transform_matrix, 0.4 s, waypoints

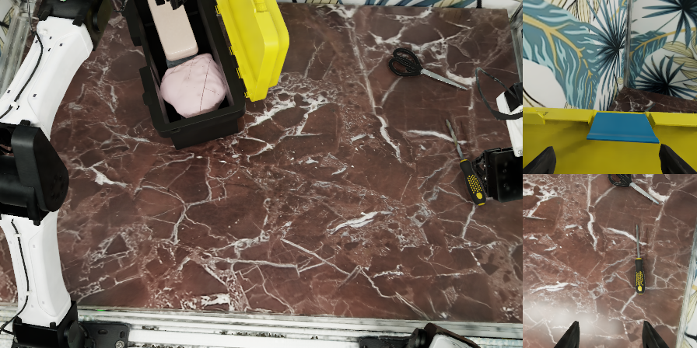R 282 -363 250, 48 11 -87, 23 -97 1, 52. L 586 94 315, 40 -91 -6, -92 -40 0, 84. Camera 18 -37 891, 34 2 -94, 5 -100 -1
right matrix: 0.847 0.234 0.478 0.282 0.207 -0.972 0.109 -0.363 0.490 0.007 -0.871 0.250; gripper: 0.052
left matrix: 0.029 -0.917 0.399 0.586 -0.057 -0.400 -0.915 0.094 0.998 0.004 -0.064 0.315; gripper: 0.084

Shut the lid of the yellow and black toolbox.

right matrix: 0.847 0.234 0.478 0.282 0.207 -0.972 0.109 -0.363 0.490 0.006 -0.871 0.250
left matrix: 0.030 -0.935 0.354 0.593 -0.068 -0.355 -0.932 0.065 0.997 0.004 -0.074 0.312; gripper: 0.078
